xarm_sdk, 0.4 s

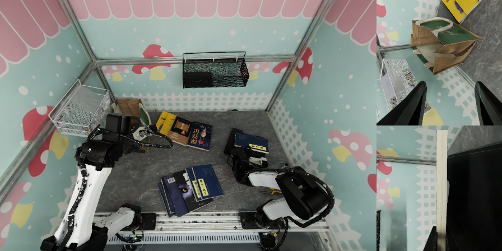R 336 -295 118, 80 -54 -26, -29 5 -96, 9. L 267 278 351, 73 7 -68, -61 -38 -69, 59. Camera -129 47 890, 64 0 -77, -1 -100 0
right.set_servo_cartesian([335.7, -294.6, 118.3, -105.5, -6.7, -122.3])
right.set_gripper_position(82)
left.set_servo_cartesian([266.8, 278.2, 350.8, -134.7, -13.7, -71.4])
left.set_gripper_position(539)

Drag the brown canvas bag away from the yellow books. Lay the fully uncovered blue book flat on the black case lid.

right.set_servo_cartesian([339.8, -296.3, 135.9, -102.2, -3.1, -123.8])
right.set_gripper_position(0)
left.set_servo_cartesian([266.8, 278.3, 350.7, -134.6, -13.6, -71.4])
left.set_gripper_position(544)
